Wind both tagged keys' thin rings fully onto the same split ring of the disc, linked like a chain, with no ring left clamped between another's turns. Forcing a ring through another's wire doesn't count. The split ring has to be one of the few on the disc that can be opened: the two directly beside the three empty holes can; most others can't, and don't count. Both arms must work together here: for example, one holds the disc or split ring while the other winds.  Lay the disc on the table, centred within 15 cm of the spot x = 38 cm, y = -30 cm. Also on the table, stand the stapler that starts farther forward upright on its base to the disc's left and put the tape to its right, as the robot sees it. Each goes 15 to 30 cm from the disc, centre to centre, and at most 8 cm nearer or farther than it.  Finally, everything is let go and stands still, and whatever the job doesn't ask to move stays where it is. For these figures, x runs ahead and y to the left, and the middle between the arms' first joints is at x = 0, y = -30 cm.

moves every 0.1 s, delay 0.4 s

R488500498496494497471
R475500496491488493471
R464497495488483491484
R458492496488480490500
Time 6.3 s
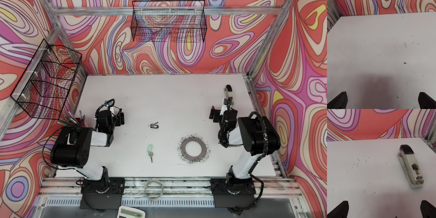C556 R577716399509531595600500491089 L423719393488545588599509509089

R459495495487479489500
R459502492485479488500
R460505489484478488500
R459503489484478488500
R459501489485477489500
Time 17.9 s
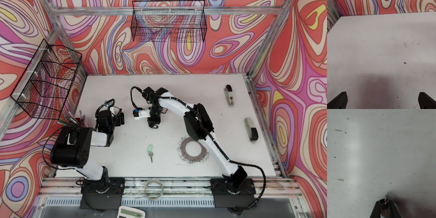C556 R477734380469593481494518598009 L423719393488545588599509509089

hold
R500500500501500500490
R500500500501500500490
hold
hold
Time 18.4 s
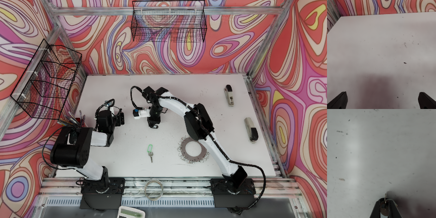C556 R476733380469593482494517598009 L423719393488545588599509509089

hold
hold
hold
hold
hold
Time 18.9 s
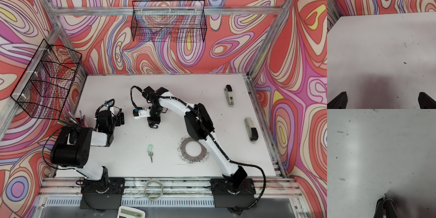C556 R476733380468593482494517598003 L423719393488545588599509509089

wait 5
R501488500500501503498
R502476499499501506498
R502465498499502509498
R500458499499502512498
R499471499498501510498
R496486499498501507498
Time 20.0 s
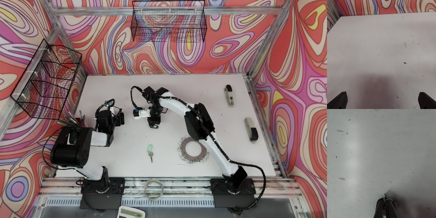C556 R477732380468593483494516598003 L423719393488545588599509509089

R495500497497500504498
R496506496496500502498
R496504497496500502498
R495502497497500502498
R496503498497500502498
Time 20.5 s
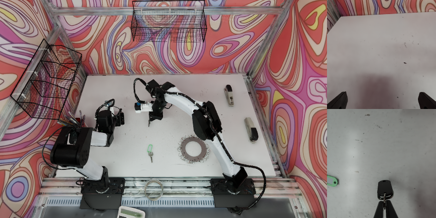C556 R478720381460590486495513599003 L423719393488545588599509509089

R497503499
R498503500
R498504501
R499504502
R500505501
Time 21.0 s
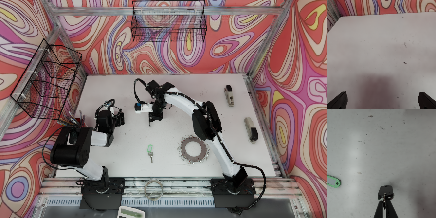C556 R478720380458589484494515599003 L423719393488545588599509509089

R501507500
R501506500
R501505500
R501503500
hold
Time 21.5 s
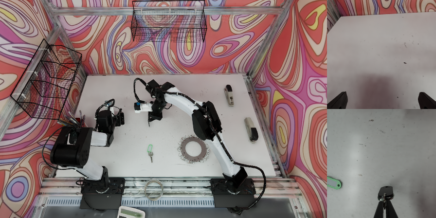C556 R477719380457589483494516599003 L423719393488545588599509509089

hold
hold
R505488501502501503498
R508476503503502507498
R518465506505504512498
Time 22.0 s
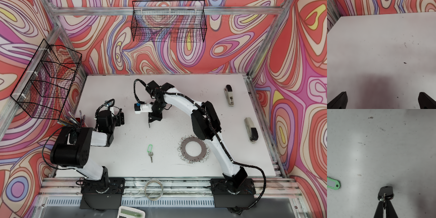C556 R477721380458589483494517598003 L423719393488545588599509509089

R524453511509505516498
R519450513511504517498
R515451516514504518498 L515497496499505500461
R514457516514503518498 L529494493498509500461
R518464513514503517498 L540491490497513501479
R518463514515502516498 L543490488496514501500
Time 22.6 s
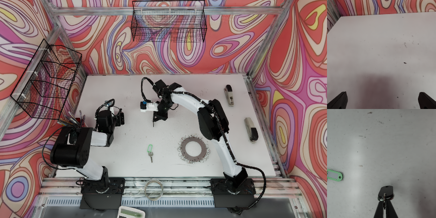C556 R484717381452586486499516599003 L423719393488545588599509509089

R520460517517503516498 L542493486495513501500
R519457518518502517498 L542495486494513501500
R520458516519502516498 L542494488495513501500
R520458516519502515498 L542492490495513501500
R521459515520502515498 L542490491496513501500
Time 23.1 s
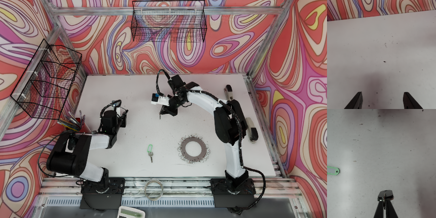C556 R494708386438578500506505600003 L436716390500546589599509495051

R521458516520501514498 L543490490496513501500
R522458515521501513498 L543491490496513500500
R522458516522501513498 L542491490496512500500
R522459514522501512498 L542491490497512500500
R522458514522501511498 L543493490497512500500
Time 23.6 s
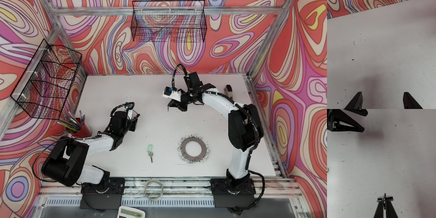C556 R505699392428567516514491599003 L454715385516552584596510475051

R523457514523501510498 L544495489496512500500
R524457513524501509498 L544498490495512501500
R524457512524501509498 L544499490495512501500
R524458512524501508498 L544500489495512500500
R524458512524501507498 L544501488495513500500
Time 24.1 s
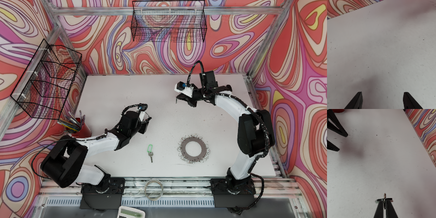C556 R516690398422554531521476595003 L471712380531555577590510457051

R525457512525501506498 L545501488495513500500
R525457512525501505498 L546501488495513500500
R526457511526501504498 L547501488495513500500
R526457510526502503498 L547502487495513500500
R526457509525502503498 L546503487495513500500
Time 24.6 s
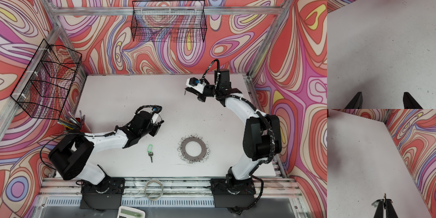C556 R528680404420540545529460587002 L489712375543559568581509442051

R526456509526502502498 L546504487495513500500
R526456509526502501498 L546505487496514500500
R526457508526502501498 L546505486496514500500
R516466504520501500498 L546506486496514501500
R507474500515500500498 L547506485496514501500
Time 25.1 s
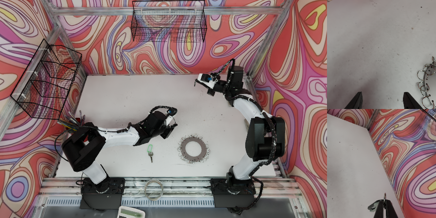C556 R540671411421525556535444575002 L507713370553563557570506429051

R500482498510499500498 L544506486496514501500
R498485497508500500498 L531505489497511501500
R499487498507500499498 L525505490497509501500
R499489498506501499498 L522504491498508501500
R499491498505501500498 L524504491498508501500
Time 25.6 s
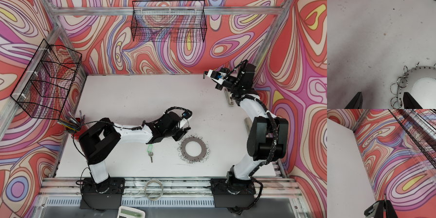C556 R548663414422514562538432563002 L525716366561565545558502419051

R499492498504501500498 L522503491498508501500
R499493498 L518503492499507501500
R500494499 L515502493499506501500
R500497499 L513503493499506501500
L513502494499506501500
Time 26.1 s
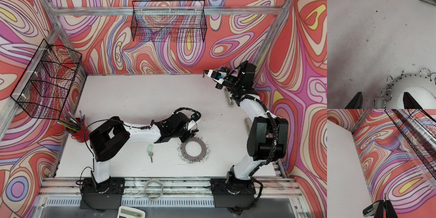C556 R548661414422511562538429560002 L534718363565566538551500414051

R500502501 L513502494499506501500
R500502501 L513502494499505501500
R500502500 L511502494499505501500
R500502500 L508501495499504501500
R500502500 L505501496499503501500
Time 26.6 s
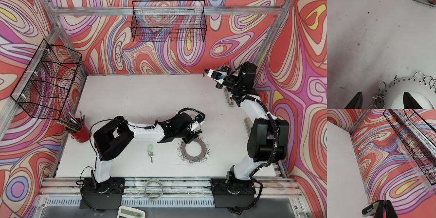C556 R548659414422509562538427557002 L538719362566567535547499412051

L504500497499503501500
L504500497
L505500497
L504500497
L502501497
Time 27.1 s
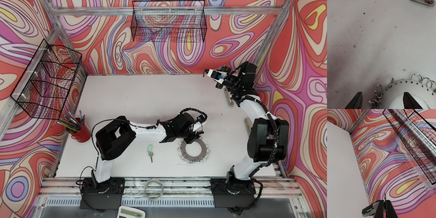C556 R548659414423509563538428558002 L540719361566567533545499411051

L501502498
hold
hold
hold
hold
